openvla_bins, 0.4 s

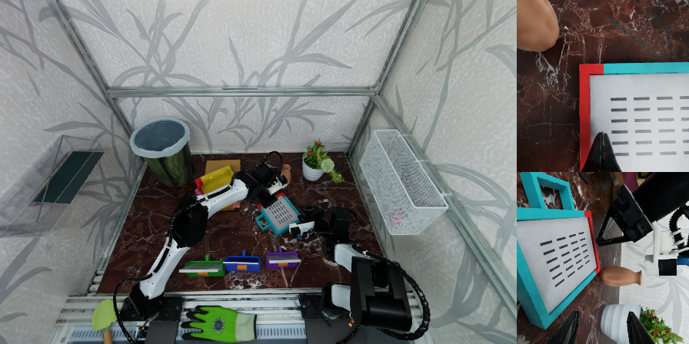R 172 163 877, -56 -34 76, -5 -90 -44, 42. L 59 126 980, 43 36 83, 51 66 -55, 0. Camera 893, 0 -64 -77

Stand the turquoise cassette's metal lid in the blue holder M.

123 137 132 131 125 110 118 128 129 128 128 128 129 0
